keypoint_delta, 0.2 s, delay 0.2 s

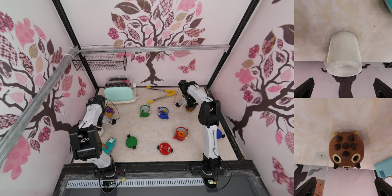R 361 779 603, 49 86 12, -24 0 97, 94. L -359 754 397, -41 91 -2, 3 -1 -100, 93. Camera 879, -1 76 65, 100 1 0

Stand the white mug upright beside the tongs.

L483546497497499499500497508
